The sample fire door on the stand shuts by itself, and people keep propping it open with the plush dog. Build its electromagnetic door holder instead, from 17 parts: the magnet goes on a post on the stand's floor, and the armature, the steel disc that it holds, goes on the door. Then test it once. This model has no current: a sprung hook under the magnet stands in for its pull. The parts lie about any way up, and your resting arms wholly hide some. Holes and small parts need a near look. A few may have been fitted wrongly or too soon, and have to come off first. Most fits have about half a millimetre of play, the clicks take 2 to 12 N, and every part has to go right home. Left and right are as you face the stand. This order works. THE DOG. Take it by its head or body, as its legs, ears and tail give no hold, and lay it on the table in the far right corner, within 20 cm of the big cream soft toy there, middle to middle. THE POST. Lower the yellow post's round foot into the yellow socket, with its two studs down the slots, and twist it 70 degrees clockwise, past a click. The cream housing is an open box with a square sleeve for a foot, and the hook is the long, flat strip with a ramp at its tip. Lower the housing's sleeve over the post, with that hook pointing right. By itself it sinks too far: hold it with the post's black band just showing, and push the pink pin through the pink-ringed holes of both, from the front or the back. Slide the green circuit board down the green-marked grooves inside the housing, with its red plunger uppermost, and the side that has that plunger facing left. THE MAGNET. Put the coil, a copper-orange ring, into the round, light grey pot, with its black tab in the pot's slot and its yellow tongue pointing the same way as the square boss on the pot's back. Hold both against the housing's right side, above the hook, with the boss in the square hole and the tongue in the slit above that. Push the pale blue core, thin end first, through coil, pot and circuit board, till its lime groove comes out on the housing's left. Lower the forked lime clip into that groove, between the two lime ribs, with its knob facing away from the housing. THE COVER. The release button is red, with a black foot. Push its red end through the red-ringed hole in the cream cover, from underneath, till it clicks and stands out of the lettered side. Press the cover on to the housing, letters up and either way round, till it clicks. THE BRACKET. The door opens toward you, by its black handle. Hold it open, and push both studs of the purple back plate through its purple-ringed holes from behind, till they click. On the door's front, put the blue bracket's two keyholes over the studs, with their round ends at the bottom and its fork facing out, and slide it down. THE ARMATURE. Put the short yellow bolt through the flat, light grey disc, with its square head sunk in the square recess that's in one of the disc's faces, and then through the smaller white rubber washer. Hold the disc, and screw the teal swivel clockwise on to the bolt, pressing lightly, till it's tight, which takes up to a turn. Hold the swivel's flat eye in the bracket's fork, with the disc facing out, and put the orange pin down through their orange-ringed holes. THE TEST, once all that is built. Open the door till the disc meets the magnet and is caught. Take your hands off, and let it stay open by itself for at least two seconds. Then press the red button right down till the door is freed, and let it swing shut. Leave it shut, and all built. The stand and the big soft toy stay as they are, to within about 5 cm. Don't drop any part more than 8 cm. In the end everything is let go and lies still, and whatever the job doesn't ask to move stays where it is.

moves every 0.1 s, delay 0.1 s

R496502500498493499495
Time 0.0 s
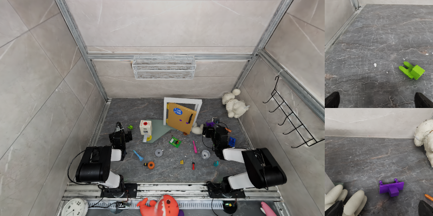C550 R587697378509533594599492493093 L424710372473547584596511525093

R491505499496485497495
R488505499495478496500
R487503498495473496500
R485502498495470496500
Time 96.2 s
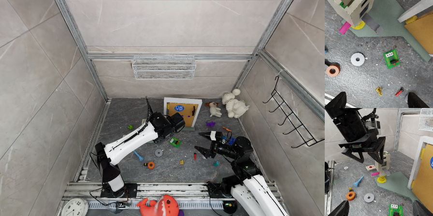C550 R545654328410508543543499590079 L502668342499593537579478558076

L517530502483489500500
L520531505484490499500
L514528502486492501500
L513532502486492501500
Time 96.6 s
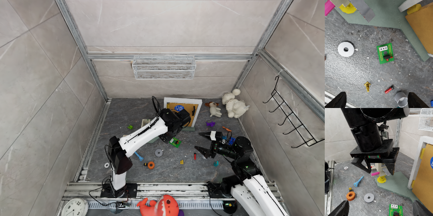C550 R545654328410508543543499590079 L512674346501596527571480567076

L513535504486492501500
L515539508486491500500
L514544511485492501500
L512547510485492501500
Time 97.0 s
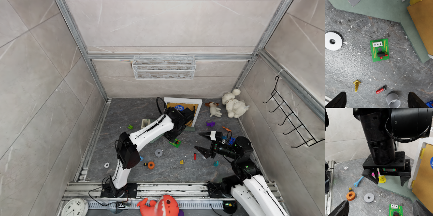C550 R545654328410508543543499590079 L519682350504598520565482574076

L511545510486493500500
L508546509487493501500
L506547509488494501500
L504546509489494501500
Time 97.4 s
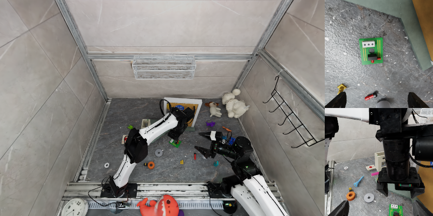C550 R545654328410508543543499590079 L525694357507599514559484579076

L498544502489496503500
L493539496489497505500
L489535491490499507500
L486535488489499508500
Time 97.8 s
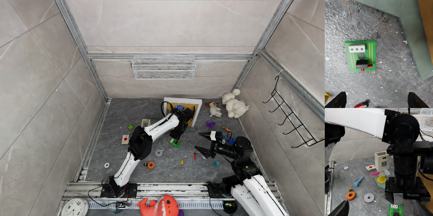C550 R545654328410508543543499590079 L528703361510599512556485581076

L484535487489499509500
L484532486489499509500
L483530486490500509500
L483528485490500508500
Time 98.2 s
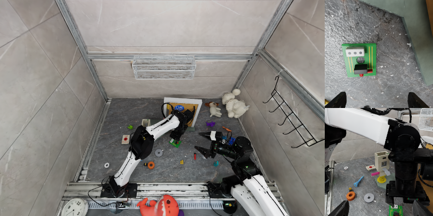C550 R545654328410508543543499590079 L528707362509599510556486582076

L482528484490500509500
L482528484490500509500
L483526485490500508500
L483524485490500508500
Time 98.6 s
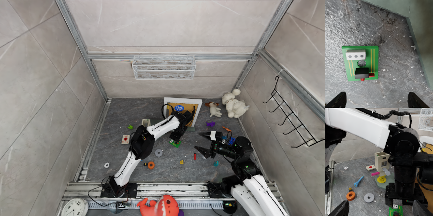C550 R545654328410508543543499590079 L528710361508599510556487582076

L483522485490500508500
L483520485490500508500
L483520485490500508500
L482521485490500509500
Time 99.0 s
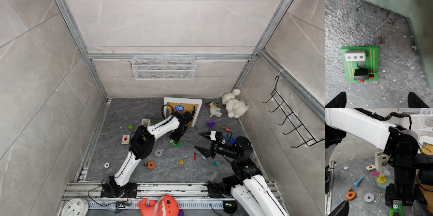C550 R545654328410508543543499590079 L528711361509599510556487582076

L482521484490500509500
L483519485491500508500
L486512487492501507500
L491504491495501504500
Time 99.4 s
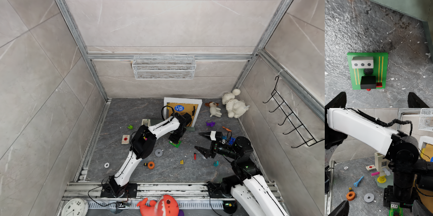C550 R545654328410508543543499590079 L525715359504600504556494582076

L495498495498501502500
L499496499
L500496500
L501496501
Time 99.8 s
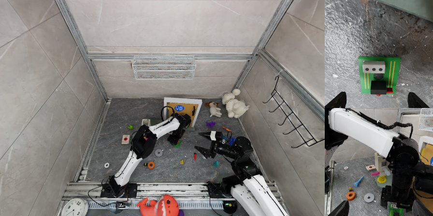C550 R545654328410508543543499590079 L523717357501600500557499582076

L502496501
L502496502
L502496502
L502496502
L502496501
L501497501
L501497501
L501497501
L501497501
L501497501
L501498501
L501497501
L502501502
L503505503501502499500
L504511504501503499500
L504515504501503499500
L503516503
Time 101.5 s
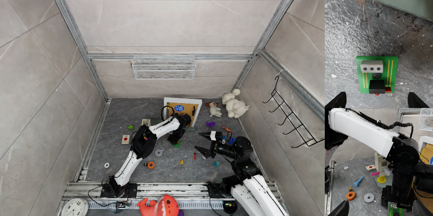C550 R545654328410508543543499590079 L524716358502600501558498581076

L500520501
L498522498
L497524497498500503500
L497523498498499503500
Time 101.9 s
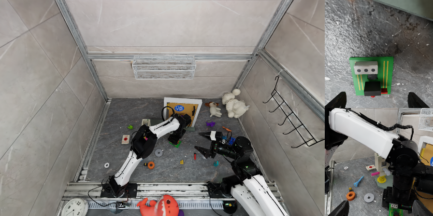C550 R545654328410508543543499590079 L525718359503600503559496581076

L497523498498499502500
L496526497497498503500
L495525496497498503500
L496522497497498503500
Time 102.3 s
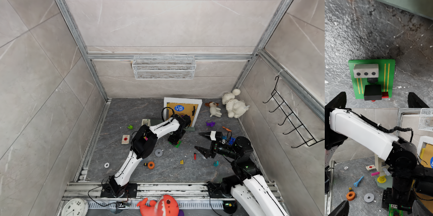C550 R545654328410508543543499590079 L525719359504600503559496581076

L496522497497498503500
L496521497497498503500
L496521497497498503500
L496520497497498503500
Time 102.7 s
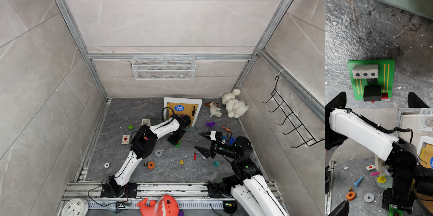C550 R545654328410508543543499590079 L525720359504600503559495581076

L496519497497499503500
L497513498498499502500
L499505499
hold
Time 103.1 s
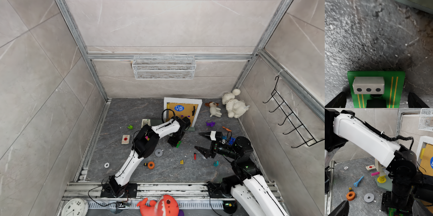C550 R545654328410508543543499590079 L524725358501600500558499581076

L500498501
hold
L500498500
L500498501
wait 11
L500499500500500500460
L501499500500500500460
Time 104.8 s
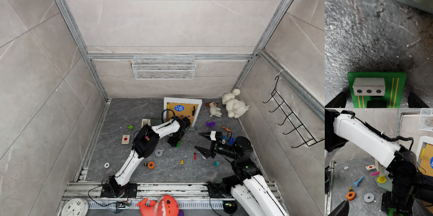C550 R545654328410508543543499590079 L524725358501600500558500582067

L501499501501500500460
L501498500501500500460
L501499500501500500460
hold
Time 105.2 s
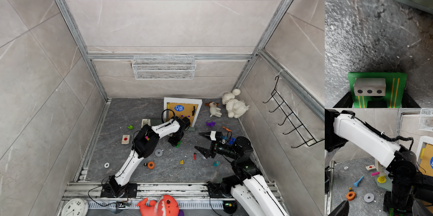C550 R545654328410508543543499590079 L524725357501600500558500582059

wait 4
R495498499499505500500 L500486499500500500490
R491496499499510501500 L499474497
R481492495500509502500 L505463489498499498490
R477488496501508503500 L511454480496498495490
R484490503501509503500 L510460480496498495490
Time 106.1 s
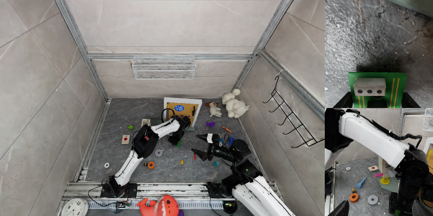C550 R539654324410508542542499591079 L524721358502600501556499583059

R487489507501507503500 L511464469492498493490
R487488508502505503500 L510469462489499491490
R484486505503502504500 L509471459487498490490
R485486502503500504500 L510467459487499488490
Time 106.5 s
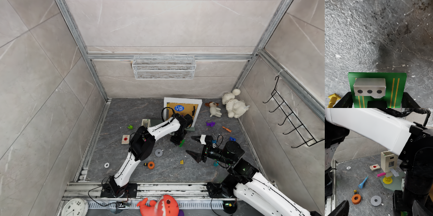C550 R533656323411512543543500590080 L528711352509600498555496584059

R489485504504501505500 L514463461487499485490
R492485506504502505500 L515462463488499483490
R495484504504502505500 L514461462487499482490
R497484503504501505500 L513460462487499481490
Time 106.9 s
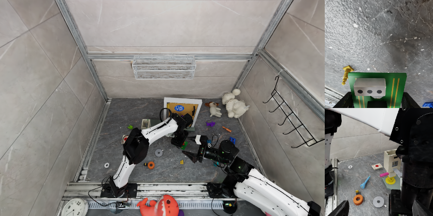C550 R529658324410513542542500591080 L531701342522597491553496585059

R499483502504501506500 L513463467487500482490
R500483502504501506500 L510460470486499480490
R500484502503501505500 L507457473485498478490
R500485502503501505500 L505467479487499483490
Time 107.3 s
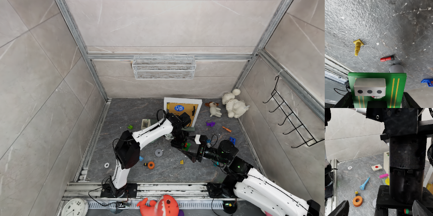C550 R529657324410512542542500591080 L532690333537591483550496586059

R500487501503501504500 L504463480487499481490
R500489501502501503500 L503462481487500479490
R500493501 L497460479485500476490
R500496500 L495455481484500473490
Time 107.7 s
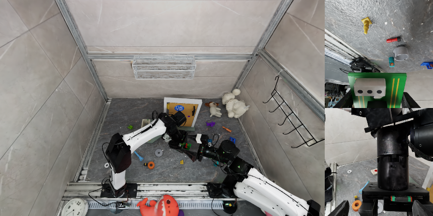C550 R529654324410508543543500590080 L531681328551582476547497588059

L492454485485502471490
L491457488486504471490
L496467491490505477490
L495474494491505480490
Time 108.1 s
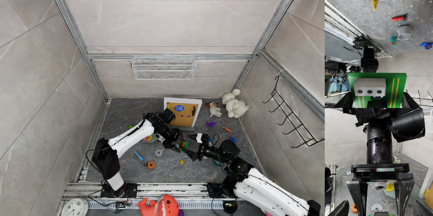C550 R529653324410507543543500590080 L526671326568566469543497590059

L494478497492504482490
L491481500492503484490
L492482500493502486490
L495483498494503487490
